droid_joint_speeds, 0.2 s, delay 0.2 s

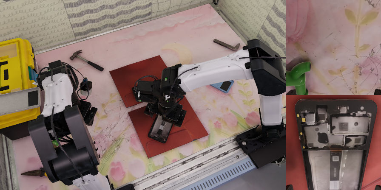R joints 59 114 83 -58 1 105, 190 13 45, 0 0 -100, -72 -69 0, 90. L joints -1 96 70 -64 -2 39, 291 300 88, -2 0 -100, -65 -76 1, 89. Camera -122 236 837, 47 -21 -86, -40 -92 0

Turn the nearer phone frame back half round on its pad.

[0.01, 0.01, -0.01, 0.02, 0.00, 0.00, 0.00, 0.00, 0.00, 0.00, 0.00, 0.00, 0.00, 0.00]
